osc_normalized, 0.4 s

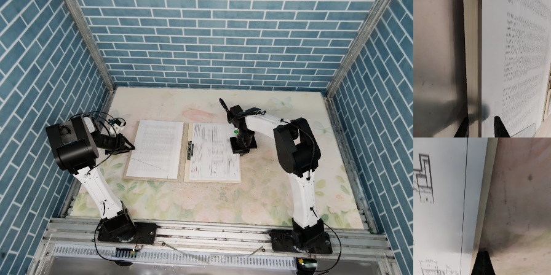R 352 -111 13, -1 -1 -100, 18 -98 0, 0. L 346 375 29, 25 -57 -78, 3 -80 59, 26. Camera -181 3 906, 56 4 -82, 5 -100 -1

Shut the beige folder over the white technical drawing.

[0.004, -0.004, 0.000, 0.000, 0.000, 0.000, 1.00, 0.000, -0.054, -0.010, 0.017, -0.002, -0.007, 0.44]
